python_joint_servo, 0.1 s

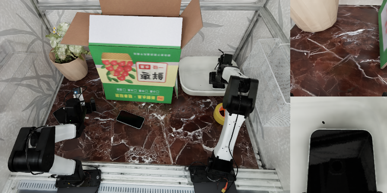R joints -15 130 97 -26 7 -7, 524 -464 33, 45 -24 -86, -21 -96 16, 71. L joints -2 83 21 38 -10 0, 376 321 98, 90 14 -41, 12 -99 -8, 93. Camera -143 -19 878, 56 1 -83, -3 -100 -3
right.servo_j([-0.257, 2.271, 1.685, -0.460, 0.119, -0.121])
right.gripper.move(0.071)
left.servo_j([-0.028, 1.454, 0.373, 0.656, -0.168, 0.006])
left.gripper.move(0.093)

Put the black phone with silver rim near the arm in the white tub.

right.servo_j([-0.272, 2.305, 1.693, -0.330, 0.101, -0.107])
right.gripper.move(0.056)
